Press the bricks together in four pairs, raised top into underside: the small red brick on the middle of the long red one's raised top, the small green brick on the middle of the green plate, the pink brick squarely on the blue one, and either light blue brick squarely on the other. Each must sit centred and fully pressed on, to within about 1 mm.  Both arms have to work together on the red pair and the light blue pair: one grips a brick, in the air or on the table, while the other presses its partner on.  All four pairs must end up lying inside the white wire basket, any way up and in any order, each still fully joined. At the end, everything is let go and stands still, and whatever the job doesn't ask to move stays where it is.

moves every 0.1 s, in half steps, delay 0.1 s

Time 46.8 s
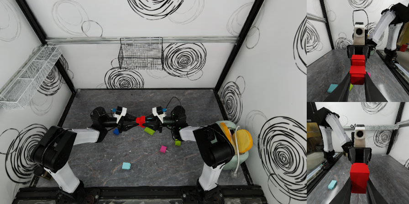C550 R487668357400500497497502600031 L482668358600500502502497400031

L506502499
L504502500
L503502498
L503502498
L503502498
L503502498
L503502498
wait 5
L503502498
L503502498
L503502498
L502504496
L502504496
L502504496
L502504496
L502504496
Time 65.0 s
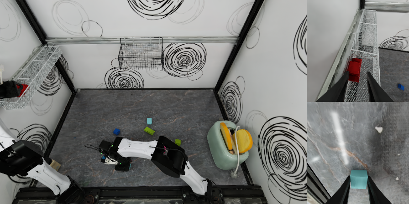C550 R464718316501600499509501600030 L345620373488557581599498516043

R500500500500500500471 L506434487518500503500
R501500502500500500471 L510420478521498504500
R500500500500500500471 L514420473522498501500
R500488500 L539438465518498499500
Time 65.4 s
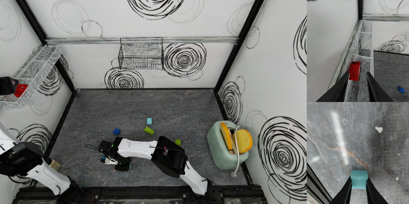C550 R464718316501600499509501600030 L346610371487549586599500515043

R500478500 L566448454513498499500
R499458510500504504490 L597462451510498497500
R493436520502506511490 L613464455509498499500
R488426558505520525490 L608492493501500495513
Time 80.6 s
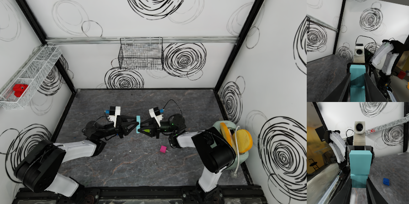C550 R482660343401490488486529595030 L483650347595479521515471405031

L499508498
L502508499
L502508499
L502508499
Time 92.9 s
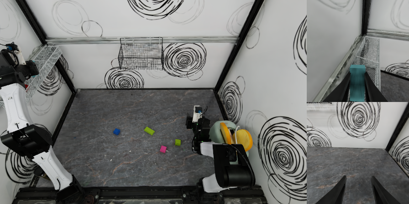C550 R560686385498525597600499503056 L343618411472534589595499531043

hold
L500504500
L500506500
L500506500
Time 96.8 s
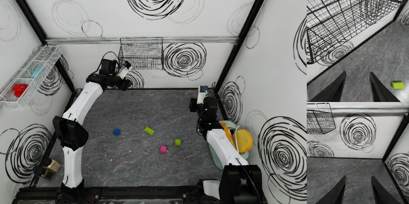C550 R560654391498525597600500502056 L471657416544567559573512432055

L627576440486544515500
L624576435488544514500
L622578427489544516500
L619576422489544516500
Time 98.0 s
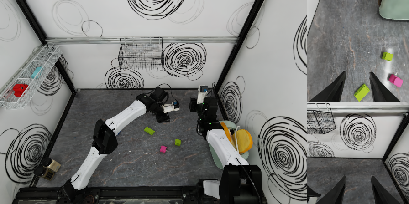C550 R560654391498525597600500502056 L528694372551585509510505401055

L562578379489542516500
L552578385488540514500
L535574414490532511500
L520568439493524509500
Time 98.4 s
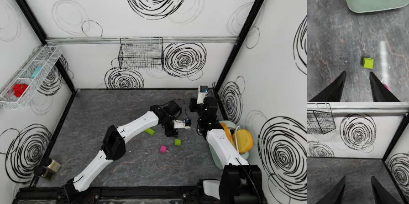C550 R560654391498525597600500502056 L539705354546589496490500400055

L505552466496514505500
L496546489497508502500
L493532497
L496514500
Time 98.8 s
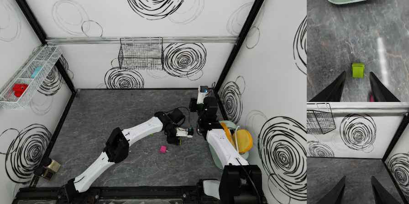C550 R560654391498525597600500502056 L539711352544590493487499401055

L498504501
L495504499
L492506498
L492506498
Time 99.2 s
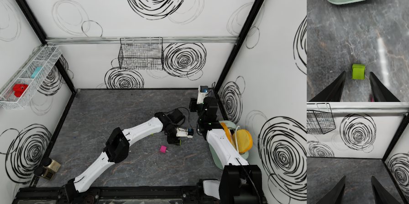C550 R560654391498525597600500502056 L540711352545589493486499401055

L492504498
L494498501
L495498503
L496494505
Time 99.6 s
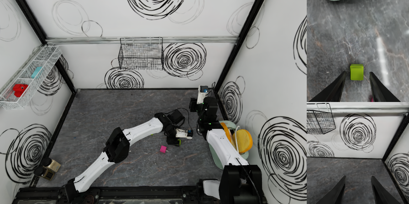C550 R560654391498525597600500502056 L539713351544589491485498401055

L498494504
L500494500
L500494500
L502494499
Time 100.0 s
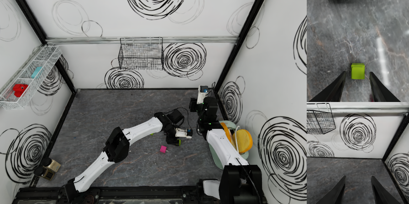C550 R560654391498525597600500502056 L539713352544589492485498401055

L503500498
L506506499
L509514499
L512524500500498500500
L512526500
L509528499
L508530498
L504532495
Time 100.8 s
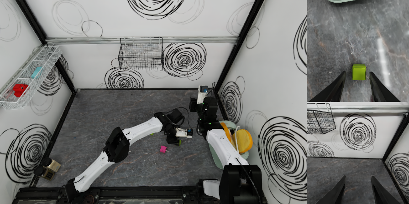C550 R560654391498525597600500502056 L539712352546589493485499401055

L504532495
L501532495
L503530493
L503530493
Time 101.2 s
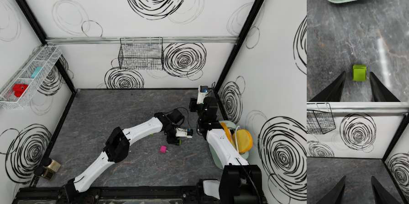C550 R560654391498525597600500502056 L540713353546588493485500401055

L501528495
L499524498
L499512498
hold
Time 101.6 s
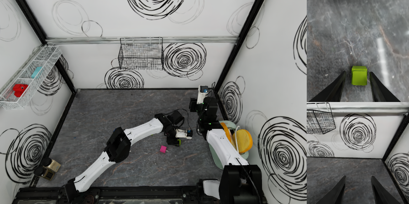C550 R560654391498525597600500502056 L539717352544589492486498401055

hold
hold
hold
hold
L500498500501500502460
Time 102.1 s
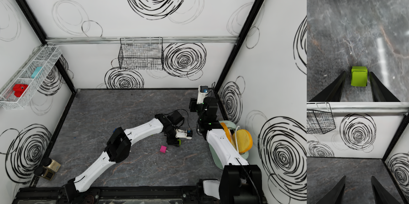C550 R560654391498525597600500502056 L539717352545589492486498401046

L500496500501500502460
L500496500501500502464
L500496500500500500471
L500496500500500500471
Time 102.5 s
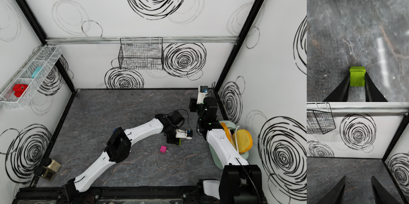C550 R560654391498525597600500502056 L539717352544589492486498401030

L501496502500500500470
hold
hold
L500492500
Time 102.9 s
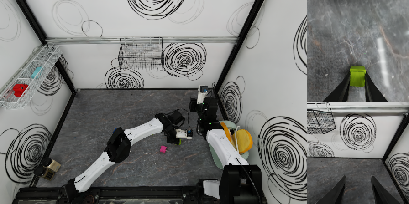C550 R560654391498525597600500502056 L540716352544589492486498401030

L497484499
L488468507501504502490
L477454516501508502490
L442460535502518503490
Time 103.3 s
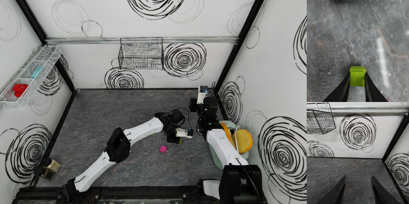C550 R560654391498525597600500502056 L540711352545589492485499401030

L406476549500528507490
L361498565496536509490
L341496572496544505490
L337494558496552498490
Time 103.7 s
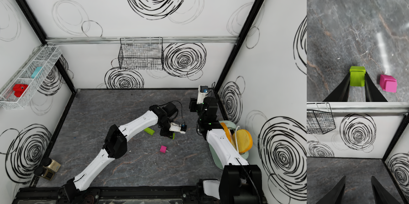C550 R560654391498525597600500502056 L523711364539591488474498403030

L341484537496556493490
L370476517497554488490
L400462509499548482490
L440460501500536481490
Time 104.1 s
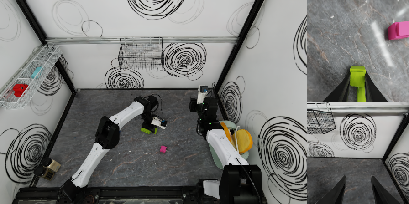C550 R560654391498525597600500502056 L498715373534591477454495412030

L464466494500526484490
L483468487499516487490
L491466489498510489490
L495462491498506489490
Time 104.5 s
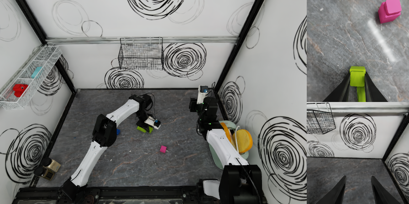C550 R560654391498525597600500502056 L495717373534590474447496416030

L497460495498502489490
L497460495498502489490
L495460496498500489490
L495460496499500491490
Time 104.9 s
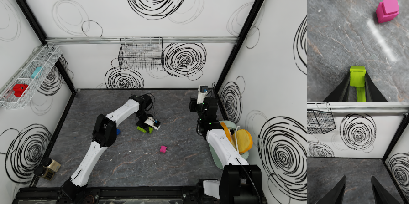C550 R560654391498525597600500502056 L495716372535590473446496416030

L495460496499500491490
L496462498499500491490
L498474497
L499490494
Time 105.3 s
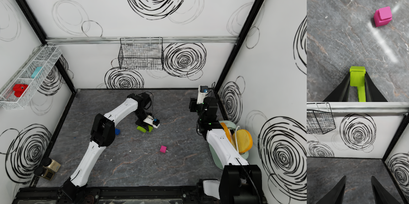C550 R560654391498525597600500502056 L495711373539589474446499416030

L499504494
L499510494
L499508498
L500506500
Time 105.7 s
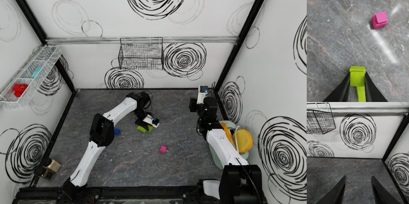C550 R560654391498525597600500502056 L495711372539588473446498416030

L501504502
L501504502
L501504502
L501504502
L501504502
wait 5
L501496502
L499490503501496502490
L489486502501488502490
L479488501499478503490
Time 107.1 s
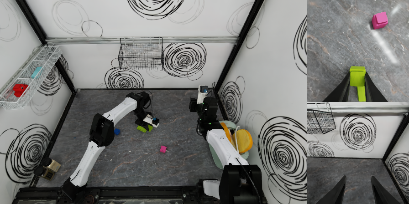C550 R560654391498525597600500502056 L494711371538588473447497415030

L470490504501472502490
L468484517506468499490
L477482528510474497490
L484488531510482497490
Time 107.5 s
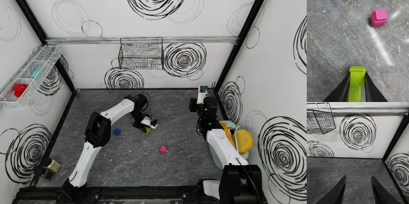C550 R560654391498525597600500502056 L490712371540588476457495410030

L492492526510490497490
L492494514506494499490
L492492507504494500490
L493488509504494500490
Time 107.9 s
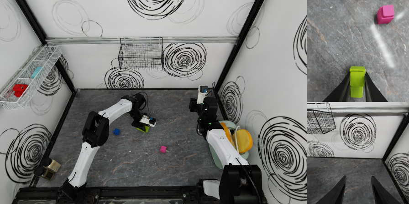C550 R560654391498525597600500502056 L489713373542588478459497409030

L492488507504496500490
L494486506
L494486506
L496488505
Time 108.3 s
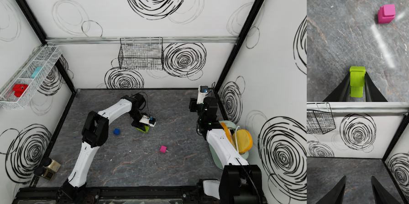C550 R560654391498525597600500502056 L489712373542588479460498408030

L498494504
hold
L498504501
L499504498
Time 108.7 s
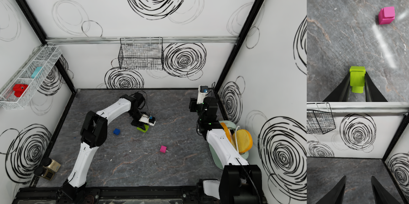C550 R560654391498525597600500502056 L489711374543588481460499408030

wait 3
L496502500
L490502503
L484502505498504501490
L479502508498506501490
L476502507498508501490
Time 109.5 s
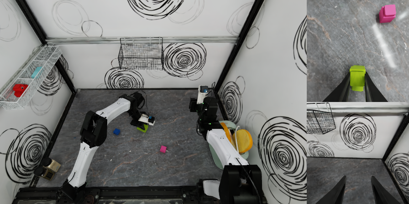C550 R560654391498525597600500502056 L486711375542589480461498408030

L479502508500510500490
L484508505498510501490
L489514502498508501490
L496518500498508501490
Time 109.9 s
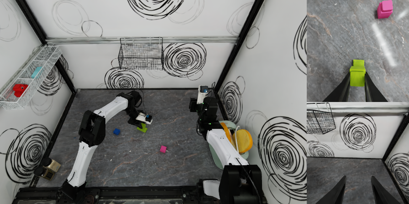C550 R560654391498525597600500502056 L484709376542589481459500409030

L499522498497506502490
L501522497496506500490
L499522498496504500490
L499522498
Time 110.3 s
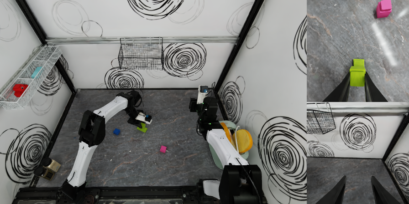C550 R560654391498525597600500502056 L484709376542589481458500409030

L499522498
L501520497
L501514497
L502504499
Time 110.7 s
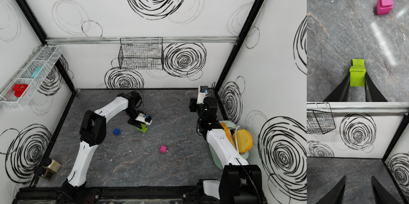C550 R560654391498525597600500502056 L483712376541589478457498410030

L503496501
L503494501
hold
hold
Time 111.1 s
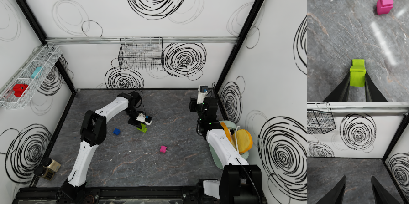C550 R560654391498525597600500502056 L483712376541589479456499410031

hold
L501502497
L499504498
L499504498
L499504498
L499504498
L501504497
L501504497
L499504498
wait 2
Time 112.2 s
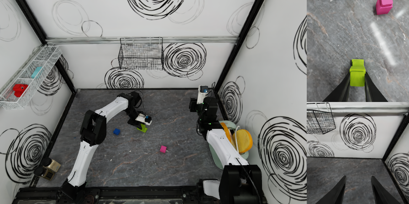C550 R560654391498525597600500502056 L483712376541588478457498410031

hold
hold
L500502500
L498504501
hold
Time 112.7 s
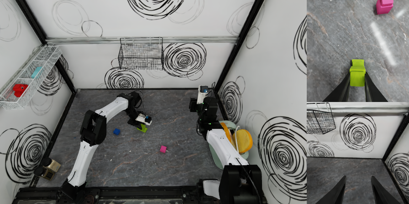C550 R560654391498525597600500502056 L483713376541588478456498410031

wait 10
L500502500
L500506500
L498508501
L497512499499500503490
L496514498
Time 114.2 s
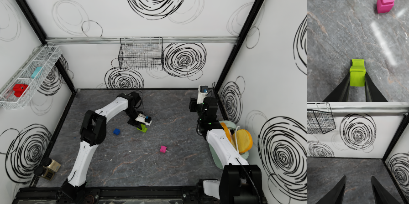C550 R560654391498525597600500502056 L483713376542588479456499410031

L495518496
L495522496
L496524498
L496524498500502507490
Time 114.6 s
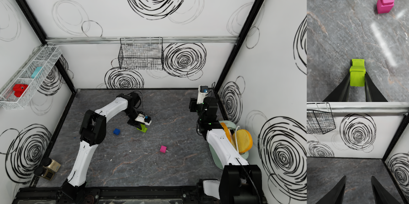C550 R560654391498525597600500502056 L483714376544587478457499410031

L495522496501502509490
L496522498501502509490
L496522498501502509490
L496522498501502509490
L495522499500500507490
L493520500500500507490
L493518500500500507490
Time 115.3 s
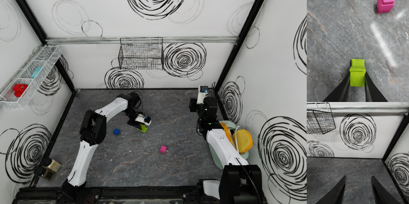C550 R560654391498525597600500502056 L483714376543587478457498410031

L495514499501500506490
L495514499
L495514499
L493514497499500505490
L492514495499500505490
L492514495499500505490
L493514497499500505490
L492514495499500505490
L493514497499500505490
L493514497499500505490
L493504497499500505490
L493494497
L491468501
L490442503500496504490
L476410519502486503490
L467382531506474499490
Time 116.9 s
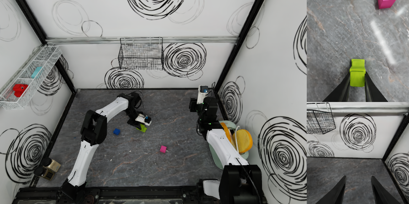C550 R560654391498525597600500502056 L481712377538590479458497409031

L442362558512454493490
L415352577516438492490
L396332588523426488490
L393320590529422487490
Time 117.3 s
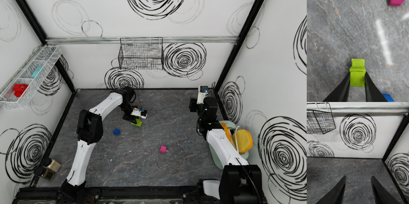C550 R560654391498525597600500502056 L469704387538592491481498402031

L393316583532422483490
L393326574534422482490
L389332564533422480490
L384334556532422479490
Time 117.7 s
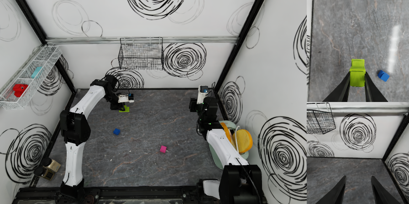C550 R560654391498525597600500502056 L450686398537591517520510402031

L382328548535422477490
L379322540539422476490
L378318526541424475490
L377312520545426473490
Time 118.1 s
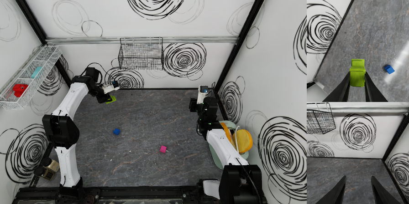C550 R560654391498525597600500502056 L429671405530587540557518420031

L375312510546426472490
L375312498549428473490
L377312485551430472490
L381308476554432473490
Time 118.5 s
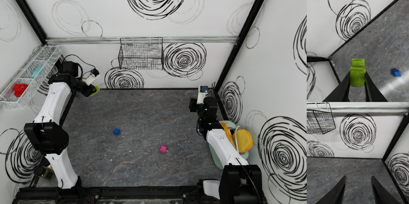C550 R560654391498525597600500502056 L407655406516578561584521450031

L383304465556432473490
L384302455558434472490
L390304440561436473490
L391302430563438474490
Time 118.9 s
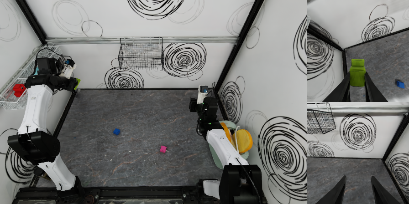C550 R560654391498525597600500502056 L387637401498565576598518487031

L398308424564442475490
L404308422567446479490
L409332438560458483490
L412352455553468487490
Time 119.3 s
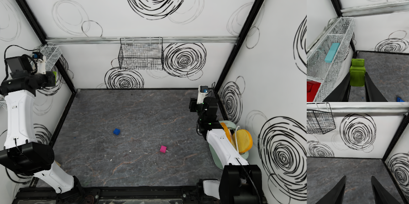C550 R560654391498525597600500502056 L366620392477550583597506524031

L413378487543482493490
L417392513537494499490
L424422525527500502490
L413454518516496504490
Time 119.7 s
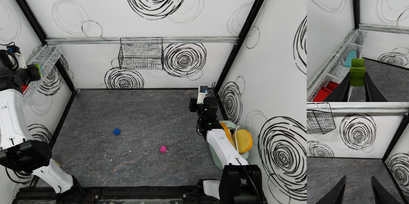C550 R560654391498525597600500502056 L350614396471543585594499533031

L451478508507504500490
L492480502503510501490
L516478492501512502490
L521478488499510503490
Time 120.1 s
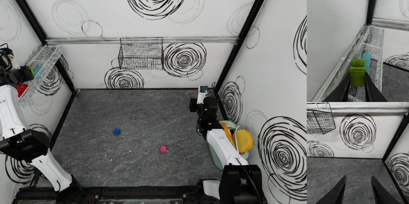C550 R560654391498525597600500502056 L343621399471549583594499534031

L519480489500510500490
L517484490500508500490
L517482490502508499490
L518482487502506499490
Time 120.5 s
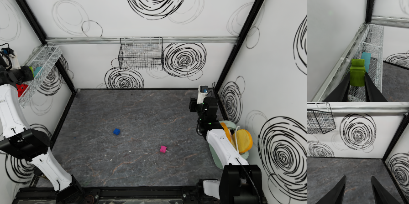C550 R560654391498525597600500502056 L343621399472550582595500533031

L518482487503506498490
L516482488503506498490
L516482488502506496490
L518482487502506496490
L518482487502506496490
L514482489503506498490
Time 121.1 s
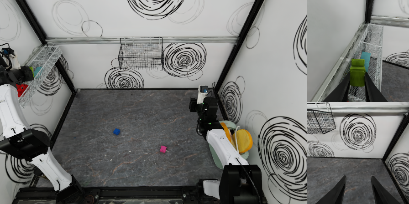C550 R560654391498525597600500502056 L344621399473550582595500532031

L513482490
L511482491
L509484492
L503484493
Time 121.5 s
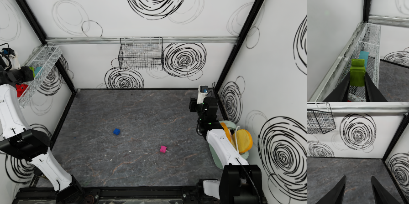C550 R560654391498525597600500502056 L345621398476551583596498529031

L501484495
L498484497
L496486498505498504490
L496486500505498504490
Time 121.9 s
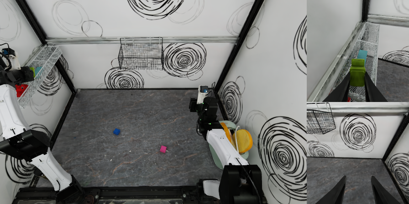C550 R560654391498525597600500502056 L346621397476551583596498529031

L496486500505498504490
L495486503505498504490
L493486504505498504490
L495488503505498504490
L495488503505498504490
L495488503
